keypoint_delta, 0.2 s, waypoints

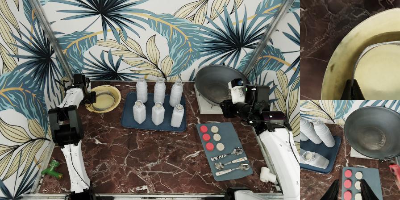R 332 596 440, -11 67 73, 99 0 14, 35. L -351 832 639, -4 89 45, 99 -1 11, 4. Camera 884, 1 79 61, 100 -1 0

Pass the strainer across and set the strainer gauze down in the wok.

R499499501506500501497500499 L498494500493501499502501500
